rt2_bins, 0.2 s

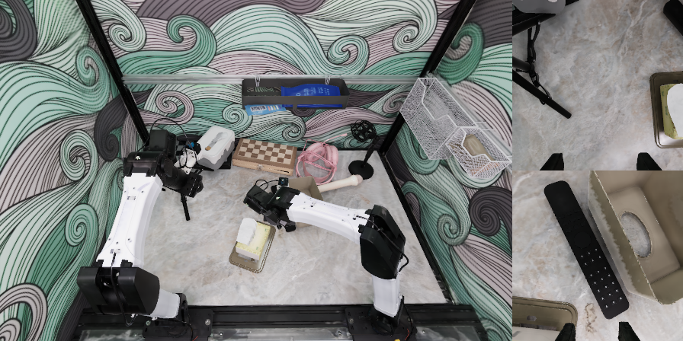R 317 -25 127, 54 -22 -81, -23 -97 11, 32. L 328 266 271, 44 -21 -87, -41 -91 0, 52. Camera -137 75 878, 65 -1 -76, -1 -100 0

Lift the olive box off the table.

0 154 100 127 128 148 152 170 128 128 128 128 128 128 114
